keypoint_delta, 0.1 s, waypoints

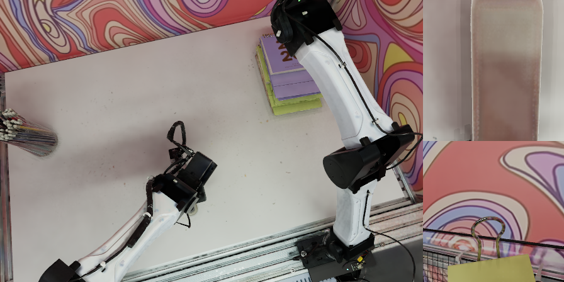R 22 290 497, -60 -32 73, 77 0 63, 49. L -72 769 83, -5 99 15, 97 1 25, 32. Camera 790, 0 96 29, 100 0 0

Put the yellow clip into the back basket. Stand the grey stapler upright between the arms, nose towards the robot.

R500502500504500503496500497 L501496504493499502505500505
